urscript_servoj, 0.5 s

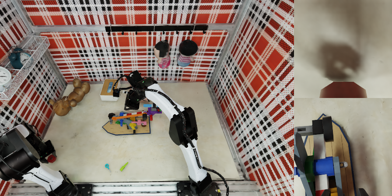R joints 35 127 123 -62 -25 -47, 391 48 179, 8 56 -83, 100 -7 5, 29. L joints 44 93 52 -61 1 0, 157 450 38, -15 -14 -98, 68 -73 0, 40. Camera -133 -64 879, 64 0 -77, -1 -100 -1
servoj([0.6123, 2.2139, 2.1553, -1.0845, -0.4309, -0.8251]) # right
rq_move(178) # right
servoj([0.7607, 1.6249, 0.9100, -1.0580, 0.0113, 0.0030]) # left
rq_move(147) # left

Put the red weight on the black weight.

rq_move(177) # right
servoj([0.6860, 1.4887, 0.9173, -1.1614, -0.0209, -0.0595]) # left
rq_move(255) # left
